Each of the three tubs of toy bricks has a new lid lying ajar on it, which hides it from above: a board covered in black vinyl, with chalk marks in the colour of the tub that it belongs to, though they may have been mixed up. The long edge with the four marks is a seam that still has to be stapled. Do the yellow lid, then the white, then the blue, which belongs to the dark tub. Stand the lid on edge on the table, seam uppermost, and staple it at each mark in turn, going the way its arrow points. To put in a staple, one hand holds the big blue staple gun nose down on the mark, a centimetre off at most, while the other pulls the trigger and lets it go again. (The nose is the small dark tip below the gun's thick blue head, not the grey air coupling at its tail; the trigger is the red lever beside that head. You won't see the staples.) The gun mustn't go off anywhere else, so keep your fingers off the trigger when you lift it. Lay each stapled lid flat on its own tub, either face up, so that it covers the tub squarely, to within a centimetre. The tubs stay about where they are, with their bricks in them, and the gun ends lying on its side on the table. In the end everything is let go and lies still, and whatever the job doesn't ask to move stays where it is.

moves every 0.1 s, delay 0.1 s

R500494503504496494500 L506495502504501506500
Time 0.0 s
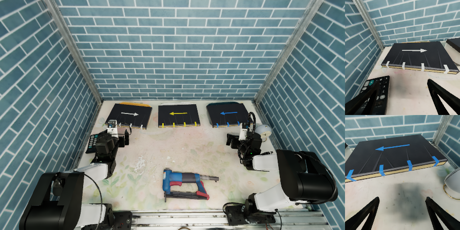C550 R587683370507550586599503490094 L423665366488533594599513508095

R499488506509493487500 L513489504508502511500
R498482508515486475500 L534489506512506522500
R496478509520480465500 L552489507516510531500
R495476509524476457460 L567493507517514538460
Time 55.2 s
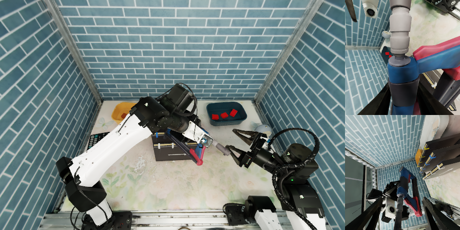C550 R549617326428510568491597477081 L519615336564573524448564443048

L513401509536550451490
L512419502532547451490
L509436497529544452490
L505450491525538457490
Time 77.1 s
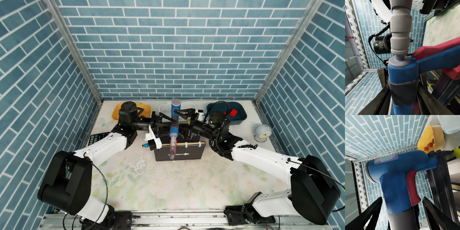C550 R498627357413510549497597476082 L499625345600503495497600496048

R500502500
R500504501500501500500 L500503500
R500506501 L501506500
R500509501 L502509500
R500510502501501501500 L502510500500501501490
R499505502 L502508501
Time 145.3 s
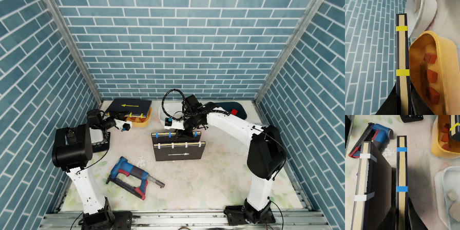C550 R499663353443582500496498600018 L432666398564518575498598478018

R512433504506496510490
R529428504508495511490
R548428507509496512490
R561427507510496513490
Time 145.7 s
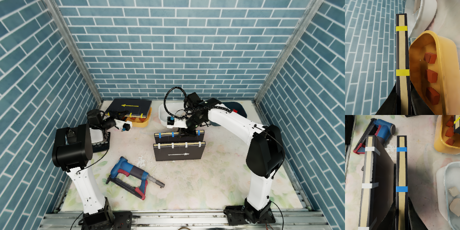C550 R506661354447585495495503600018 L432666398564518575498598478018

R566422503511495514490
R565420498511494514490
R560419496513493516490
R555420496514492517490
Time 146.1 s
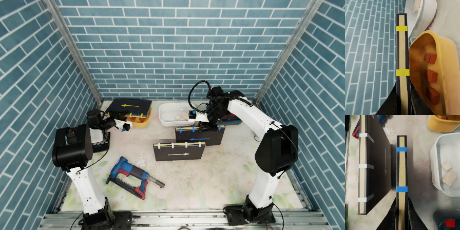C550 R532657359451587496499504600018 L432666398564518575498598478018

R549417510525492518490
R545414524535491519490
R541410544550490519490
R539407559561489518490
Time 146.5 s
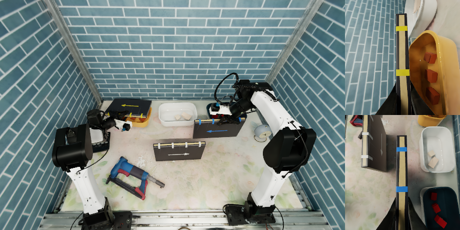C550 R555648366448585507498491600018 L431666399564518575498598478018

R538413569567488515490
R537416576572488512490
R534427575570488509490
R531440572567488506490
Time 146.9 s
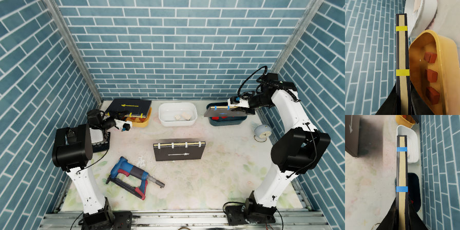C550 R574641385445573540499452587018 L431666399564518575498598478018

R520449555555488504490
R510449540545488504490
R498434526540488503490
R490420518538487504490
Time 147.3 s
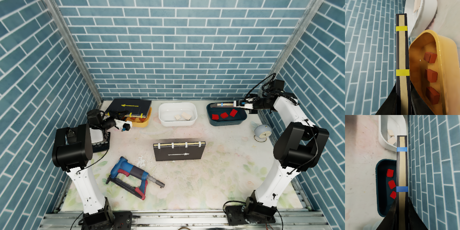C550 R586651398447564555500435576018 L431666399564518575498598478018

R485412514538486504490
R485411513537486504490
R485413511536486503490
R486414510535487503490
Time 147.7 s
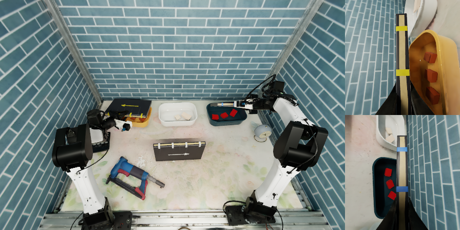C550 R586652399446561557500432573018 L431666399564518575498598478018

R487416510533488502490
R488420508531489502490
R488425506528490502490
R489436503524492502490
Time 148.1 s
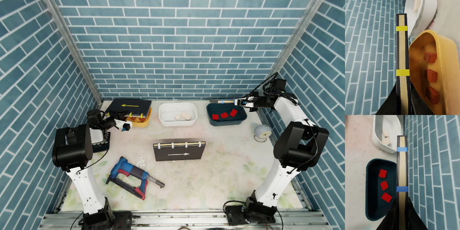C550 R585645401443555561497425566018 L431666399564518575498598478018

R490452502518493503490
R493472502512494503490
R496492504506496502490
R500506505
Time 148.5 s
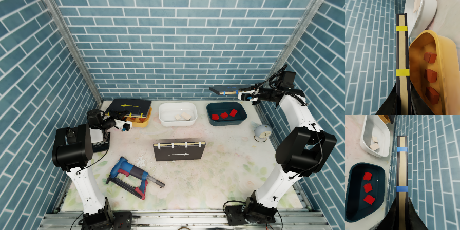C550 R582629401438542566494413550018 L431666399564518575498598478018

R502513504
R503514504497502500490
R503514504497502500490
R503514504497502500490
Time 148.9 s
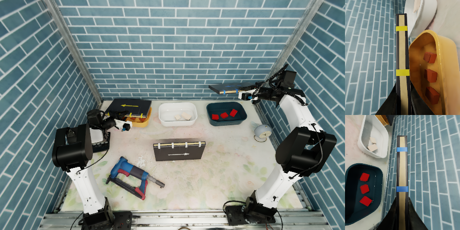C550 R582627402436540566494412547018 L431666399564518575498598478018

R502514503496502500490
R502514502496502500490
R502514502496502500490
R503511502496502500490
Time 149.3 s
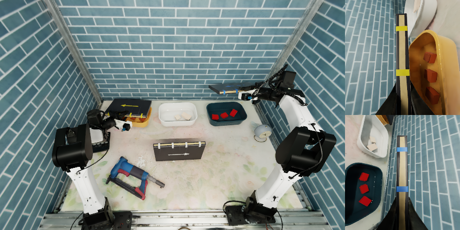C550 R582628402437540566494412547018 L431666399564518575498598478018

R503507502497501500490
R502503501
hold
R500495498
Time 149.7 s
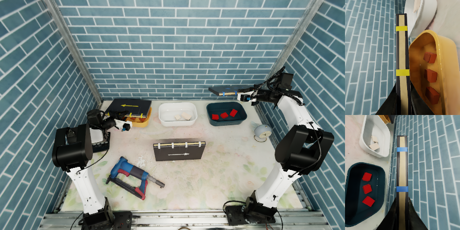C550 R582632403437542565495414550018 L431666399564518575498598478018

R500494498
R499494498
R500494498
R500494499
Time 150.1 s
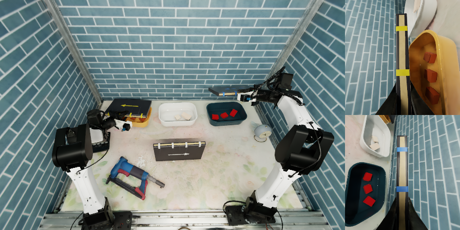C550 R582632403437542565495414551018 L431666399564518575498598478018

R500493499
R500493500
R500494500
R500496500
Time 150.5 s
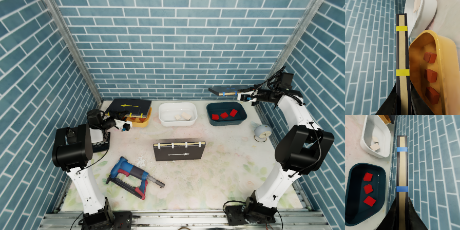C550 R582632402437542565495414551018 L431666399564518575498598478018

R500497500
R500498500
R500497499
R500498499
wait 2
R499498499
R499498500
R500500503505500499490 L500501500
R502502507510499498490 L500503500501501500490
R501516508516498498490 L501509501
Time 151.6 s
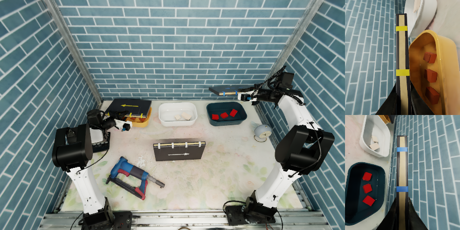C550 R583631403437542566495413550018 L431666399564518575498598478018

R500530507519496498490 L502514501502501500490
R497543503520495499490 L503515500
R496545502522494500490 L502512500
R495543502524494500490 L502507499501501500514
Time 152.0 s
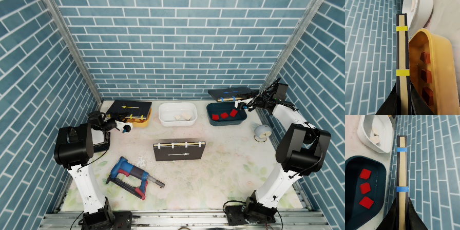C550 R583644404437536569493409540018 L431670399564518575497598479018

R495543503524493501490 L501505499500501499505
R496542504519494501490 L501505499
R497545503513496501490 L501508498
R498536500506498501490 L501510498496500499500
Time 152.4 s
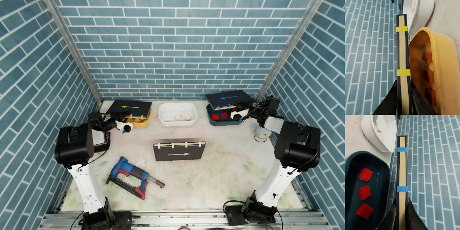C550 R582658404433523570492403524018 L431669399564515575496598483024

R499527498503499501490 L501511498496500498500
R499520497500500501490 L501511498496500498500
R499519496498500502490 L500510498496500498500
R499521495497500502490 L500508498496500499500
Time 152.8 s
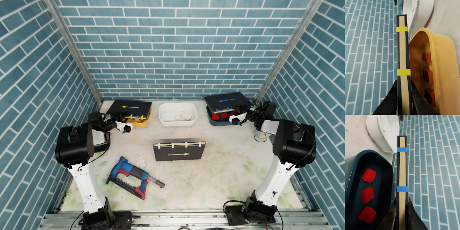C550 R582662404431521570492403521018 L432670399564516575497598482024

R499522495496501502490 L500504498
R499522496496501502490 L501504498
R500522496496502502490 L500503499
R500522496496501502490 L500502499
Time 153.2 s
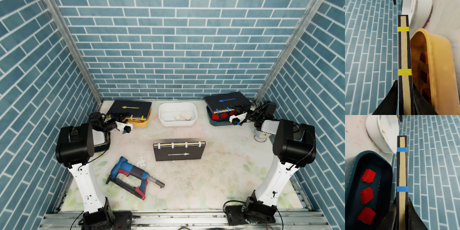C550 R581662404431520569493403521018 L432671399564516575497598481024

R500522496496501501490
R500521497496501501490
R500515498497501501490
R500507500
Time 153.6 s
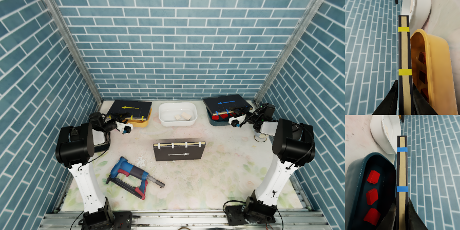C550 R581667402430521569494403524018 L432672399565517574498598479024

R501499502
R501494503503501498490
R502493503503501498490 L500498500
R501494503503501498490 L500498500
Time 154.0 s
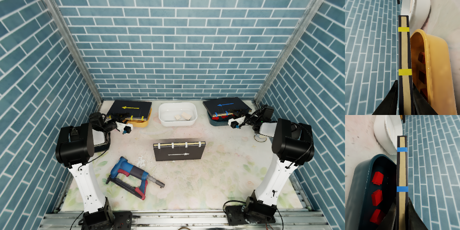C550 R581669402430522568495404527018 L432672399565518574498598479024

R501494503503501498490 L500498500
R501494503503501498490
R501494503503501499490
R501494502
R500494502
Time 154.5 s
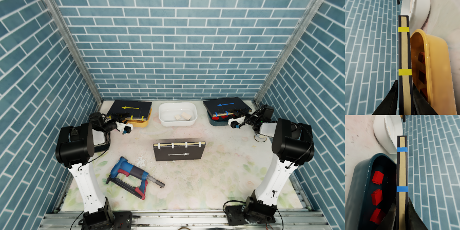C550 R581669402431522569495404526018 L432672399565518574498598479024

R500495501 L500498500
R500496501 L500498500
R500496501 L500498500
R500496501 L500497501
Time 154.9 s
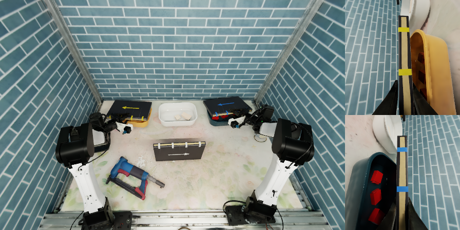C550 R581669402431522569495403525018 L432672398565518574498598478024

R500496501 L500497501
R501492502503500499490 L500497501501499500477
R501488503505500498490 L499497501501499500477
R502484503506500498490 L499502500498499499483
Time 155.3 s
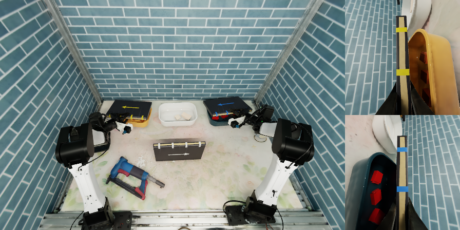C550 R581669402431522569495403526018 L432671399565517575497598481019

R502480503506501498490 L499503500498499499483
R503478503507503497490 L500488502505500501483
R504476502508505496490 L500473504511501504490
R506478499510507496490 L500454505518502506490
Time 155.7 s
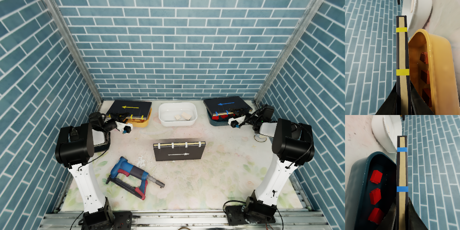C550 R582668403432522570495403525018 L432671399564516575497598481018

R506482496510508496490 L501435505524503509490
R505487496508507497490 L502433505524505509490
R504490498506506498490 L503434505523506508490
R504488501506505498490 L504446506520508507490
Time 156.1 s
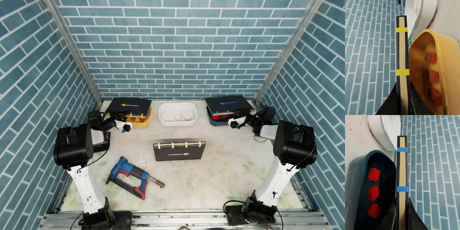C550 R582666401436520574494403522018 L432665399565514575496599485018

R503485502507503497490 L505459506517510506490
R502482502508502497490 L504466506516509505490
R502480502509501496490 L504469506516508505490
R501483502509500496490 L503473505515506505490
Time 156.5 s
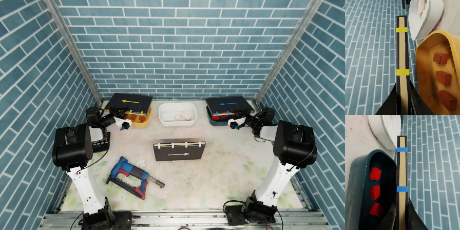C550 R583667401438520576495403522018 L433660400569511572495599489018

R500485502510499496490 L502476505514505505490
R500495500507499497490 L501485505510503504490
R499505499503499499490 L500492505507502503490
R499514497499500500490 L499500505504502502490
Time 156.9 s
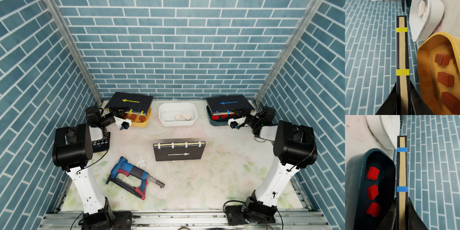C550 R583666401438519576494402519018 L433659399570511571495599489018

R498521496496500501490 L499507505502501501490
R498520496496500501514 L499513505501501500490
R499517498497500501505 L498518504499500500490
R500516499 L498518503498500500490
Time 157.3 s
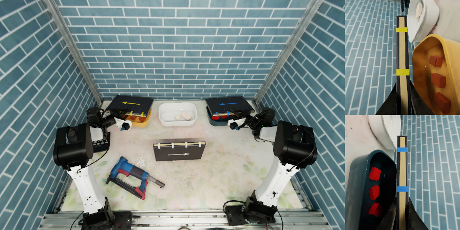C550 R582666401438518576493402518023 L433664399570514570497598483018

R501523498492501502495 L498517502497499500490
R501526497490502503500 L499509503500500500514
R501526498490502502500 L499503503503500501505
R500526498491502502500 L499503503503500501500
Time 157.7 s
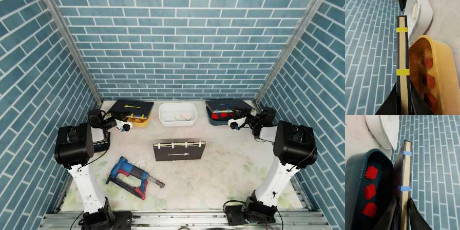C550 R582664401437516576492401514025 L433669399570518570499597477023

R501525497491502502500 L499503503503500501500
R501524497491502502500 L499503503503501501500
R501521497491502502500 L499503503503501501500
R501517497493502502500 L499504503
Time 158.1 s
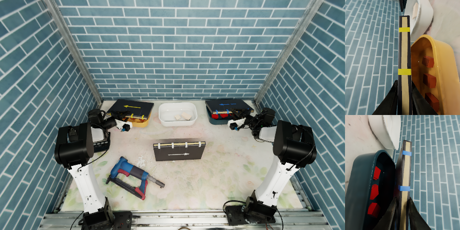C550 R582667401437517576492402516024 L433668399570517570499597478024

R501512498494501502500 L499503502
R501507499496501502500 L499500502
R500503500 L499497502
L499497502
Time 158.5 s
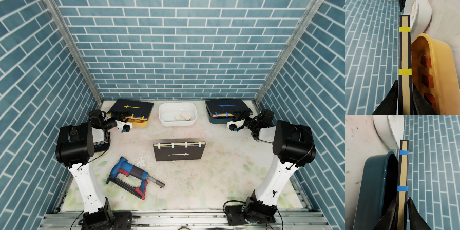C550 R582670400438520575494402521024 L433670399570517570498598479024

hold
hold
hold
hold
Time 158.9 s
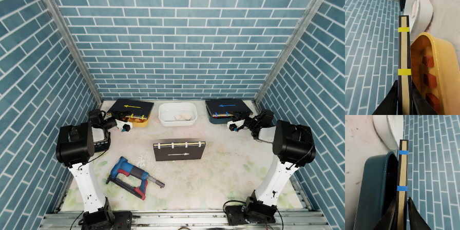C550 R583671400438520576494403522024 L433669400570516570498598480024

R500504498495500500500 L500505497495500500500
R499509495490500500500 L500510496489500500500
R498511492481499499507 L501512494481500501508
R497507491476498498507 L501511492475500501508
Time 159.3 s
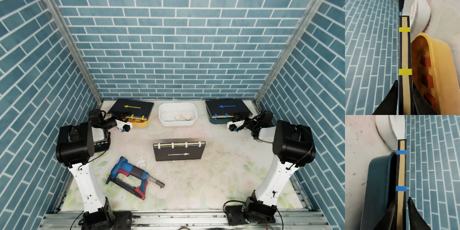C550 R582674399438525574496404529025 L433671400570519569497597475025

R497498491473497498513 L501507490470499502514
R497491491472498497509 L502502489468499503509
R497486488477498497514 L503501486470499503514
R498484484481498497509 L504501482472499503509
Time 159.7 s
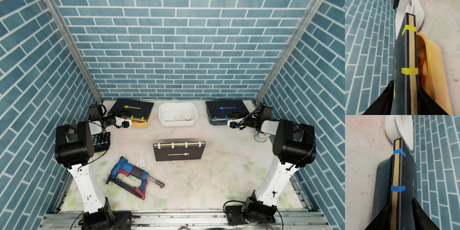C550 R582676399437543565495414551041 L432672401570536562495589455042

R499479476493498498505 L503501472481499502505
R500473472503497498500 L503497467489500501500
R499463462516496499500 L503492458498500500500
R499454456526495500500 L503489453505500499500
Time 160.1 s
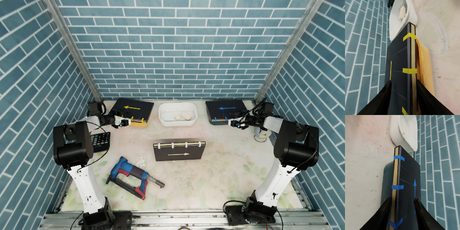C550 R583673394438549561492418557048 L432673397569546556493581442048

R499462441526496502500 L512487446501497499500
R498477432522496503500 L522487444495494500500
R498494441511498503500 L541487443478491502500
R498502453503500503500 L555488443464488506500
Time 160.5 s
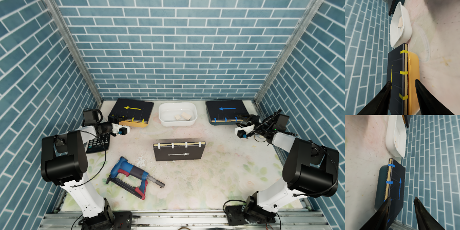C550 R584660377439531573491406533048 L434668381567545560494583445048

R497506473499499503500 L564490442453486508500
R495511482495499503500 L562497436446483510500
R495514488494499504500 L556494437446481512500
R495515489493499504500 L552491435448480513500
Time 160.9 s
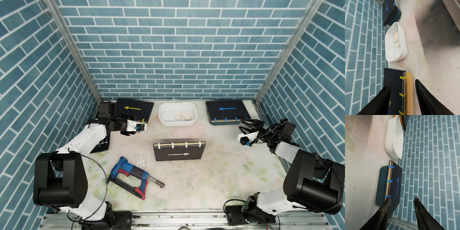C550 R585657371440526575490404526048 L458655370561564547492564424048

R495515489493499504500 L553490434451480514500
R495515489492499504500 L552491433453480514500
R495513490493499504500 L551504435455482514500
R496510492494499503500 L549516437456483515500
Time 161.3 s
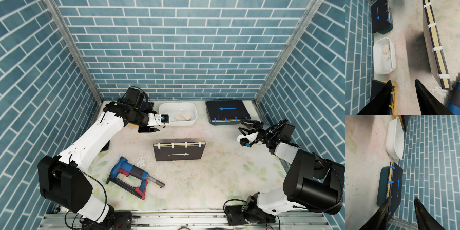C550 R584659370439527575491404527048 L483641357554579528495536407048

R498507495495499502500 L533524447464486514500
R499504497497500501500 L521522459473490513500
L501519472482492511500
L491515482488493510500
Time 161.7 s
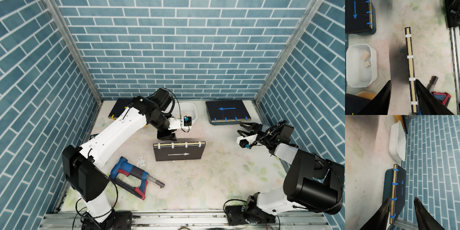C550 R583661368438529573493405532048 L500642345548587509500510401048

L488515486491495509500
L488514487493497508500
L489513488494498508500
L489513488494498508500
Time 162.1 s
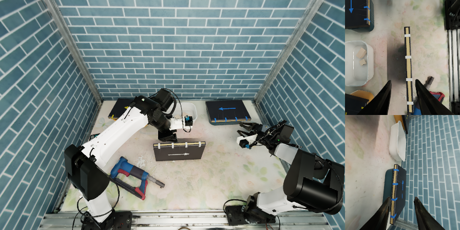C550 R583661368438529573493406532048 L500643344546588507503506400048

L490512490494498507500
L493511492495499505500
L496509494497500504500
L499507496498501502500
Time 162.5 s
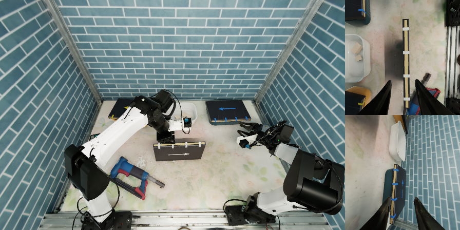C550 R583661368438529573493405532048 L497645342541591505505503400048

L501504498
hold
hold
hold
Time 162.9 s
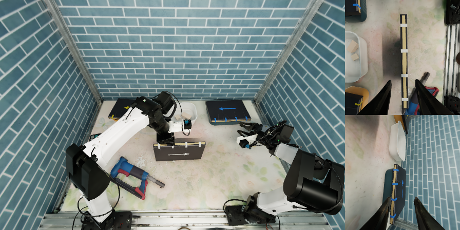C550 R583661368438529573493405532048 L497646342540592503505501400048

hold
L504503502
L507507503502501498500
L513517503502501498500
L518524503502501498500
L520525504503501497500
L520525506503500497500
